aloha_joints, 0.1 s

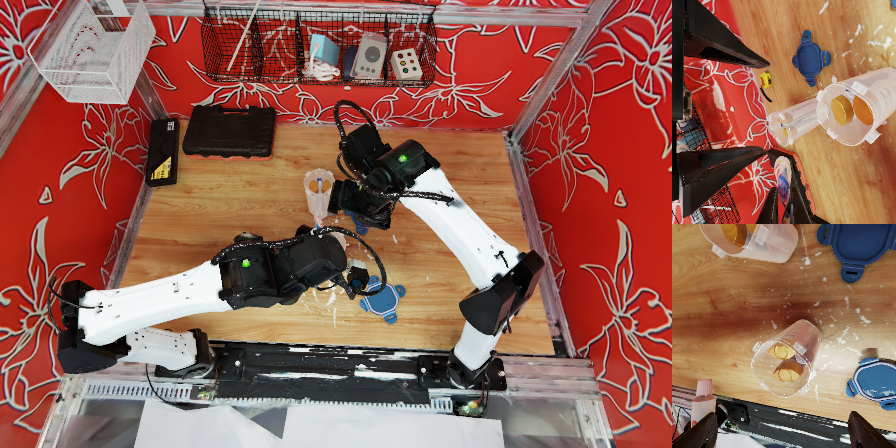R joints 41 103 111 -81 -10 49, 275 -31 236, 12 33 -94, -11 -93 -34, 84. L joints -72 76 76 -51 -39 59, 206 25 265, 76 -25 -61, -53 30 -79, 6. Camera -112 -10 908, 48 1 -88, 4 -100 1
[-1.263, 1.335, 1.320, -0.889, -0.685, 1.023, 0.07, 0.722, 1.805, 1.946, -1.411, -0.174, 0.862, 0.90]

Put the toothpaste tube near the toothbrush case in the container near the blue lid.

[-1.246, 1.296, 1.406, -1.085, -0.607, 0.809, 0.00, 0.745, 1.627, 1.681, -1.264, -0.092, 0.915, 1.00]
